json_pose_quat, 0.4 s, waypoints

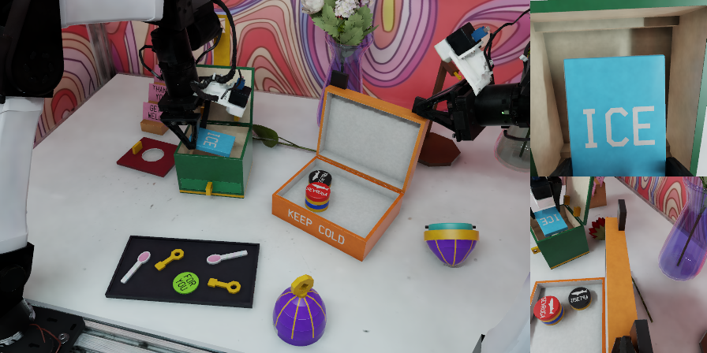R 402 -214 206, 40 82 -41, 90 -45 0, 0. L 383 169 105, 0 -14 -99, -100 -9 2, 56. Camera -243 -130 566, 74 20 -64, 26 -97 0
{"right": {"position": [0.402, -0.214, 0.206], "rotation": [0.286, -0.715, -0.442, -0.459], "gripper": 0.000}, "left": {"position": [0.383, 0.169, 0.105], "rotation": [0.053, 0.737, -0.673, 0.045], "gripper": 0.056}}

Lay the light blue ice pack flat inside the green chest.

{"right": {"position": [0.401, -0.214, 0.205], "rotation": [0.288, -0.714, -0.442, -0.461]}, "left": {"position": [0.384, 0.166, 0.085], "rotation": [0.051, 0.736, -0.673, 0.051], "gripper": 0.015}}
